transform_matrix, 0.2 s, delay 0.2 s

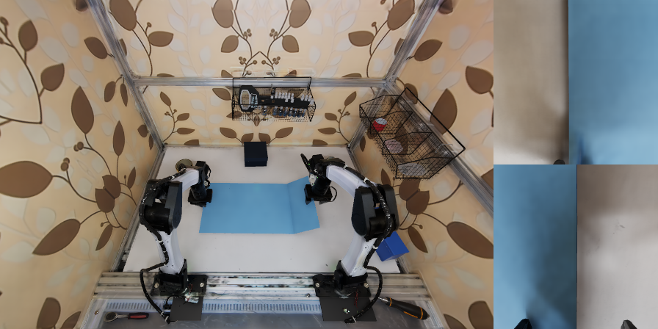R 321 -251 68, -3 -1 -100, -2 -100 1, 54. L 333 259 17, -2 0 -100, -1 -100 0, 8. Camera -145 50 881, 64 0 -76, 0 -100 0
right matrix: 0.999 -0.021 -0.030 0.321 -0.021 -1.000 -0.005 -0.251 -0.030 0.006 -1.000 0.068; gripper: 0.054
left matrix: 1.000 -0.011 -0.016 0.333 -0.011 -1.000 0.003 0.259 -0.016 -0.002 -1.000 0.017; gripper: 0.008

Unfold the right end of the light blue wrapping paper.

right matrix: 1.000 0.005 -0.020 0.322 0.005 -1.000 -0.007 -0.268 -0.020 0.007 -1.000 0.036; gripper: 0.055
left gripper: 0.000
